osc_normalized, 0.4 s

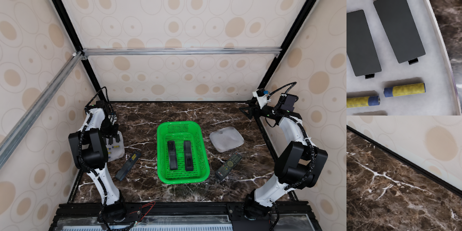R 455 -339 274, 71 62 -34, 66 -75 0, 75. L 373 406 102, 5 1 -100, -2 -100 -1, 39. Camera -129 65 881, 65 -1 -76, -1 -100 1

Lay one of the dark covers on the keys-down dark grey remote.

[0.000, 0.000, 0.000, 0.000, 0.000, 0.000, -0.61, 0.113, 0.150, -0.014, 0.003, -0.006, 0.173, 0.14]
